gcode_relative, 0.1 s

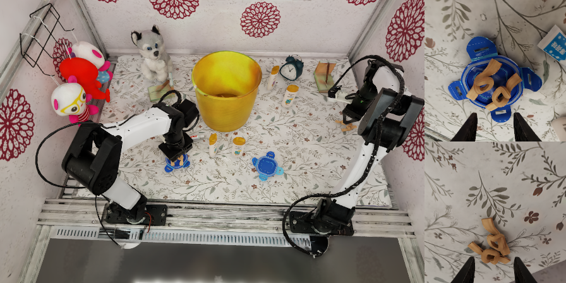R 400 -462 47, -2 -1 -100, 79 -61 -1, 39. L 203 181 53, -1 1 -100, 71 -71 -1, 38. Camera -190 34 873, 49 3 -87, 5 -100 -1

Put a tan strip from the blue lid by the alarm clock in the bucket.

T1 G91 G1 X-0.3 Y0.1 Z-5.2 A0.0 B0.0 C0.0 S38.3
T2 G91 G1 X-0.1 Y0.1 Z-5.3 A-0.1 B-0.1 C0.0 S39.4
